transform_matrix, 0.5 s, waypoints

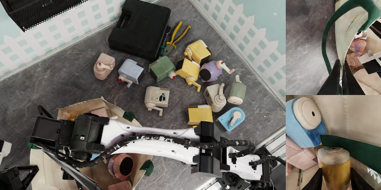R 383 104 149, 44 19 -88, 49 77 40, 46. L 330 228 194, 18 -61 -77, -31 -78 54, 3. Camera 160 1 820, 29 -18 -94, -53 -85 0
right matrix: -0.757 0.487 0.436 0.383 0.605 0.774 0.186 0.104 -0.247 0.404 -0.881 0.149; gripper: 0.046
left matrix: 0.931 -0.314 0.184 0.330 -0.142 -0.778 -0.612 0.228 0.335 0.544 -0.769 0.194; gripper: 0.003

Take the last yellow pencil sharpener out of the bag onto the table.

right matrix: -0.759 0.489 0.430 0.385 0.602 0.779 0.177 0.103 -0.248 0.393 -0.885 0.150; gripper: 0.041
left matrix: 0.930 -0.309 0.199 0.334 -0.136 -0.792 -0.595 0.230 0.342 0.526 -0.779 0.193; gripper: 0.000
